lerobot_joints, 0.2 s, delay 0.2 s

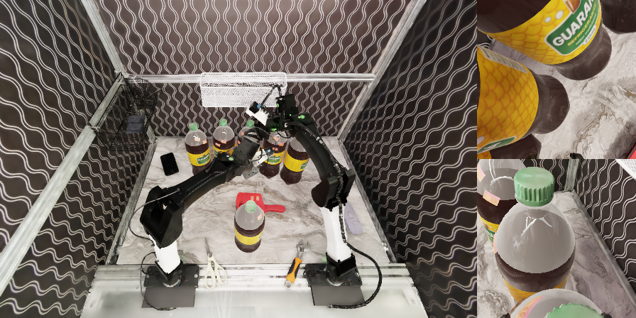R joints 22 131 143 -51 -41 -34, 499 8 310, 30 83 -47, 95 -30 9, 56. L joints -42 102 89 -34 -9 29, 388 -5 210, 60 -33 -73, -78 -47 -42, 21. Camera -124 57 884, 62 -1 -78, -1 -100 0
{"right_j1.pos": 21.9, "right_j2.pos": 130.9, "right_j3.pos": 143.4, "right_j4.pos": -50.8, "right_j5.pos": -41.3, "right_j6.pos": -34.1, "right_grip.pos": 60, "left_j1.pos": -41.5, "left_j2.pos": 102.5, "left_j3.pos": 89.5, "left_j4.pos": -33.6, "left_j5.pos": -8.5, "left_j6.pos": 28.7, "left_grip.pos": 23}

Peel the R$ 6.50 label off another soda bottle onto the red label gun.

{"right_j1.pos": 21.9, "right_j2.pos": 130.2, "right_j3.pos": 143.7, "right_j4.pos": -47.1, "right_j5.pos": -40.9, "right_j6.pos": -33.9, "right_grip.pos": 60, "left_j1.pos": -49.6, "left_j2.pos": 115.1, "left_j3.pos": 108.2, "left_j4.pos": -75.2, "left_j5.pos": -1.4, "left_j6.pos": 41.7, "left_grip.pos": 18}
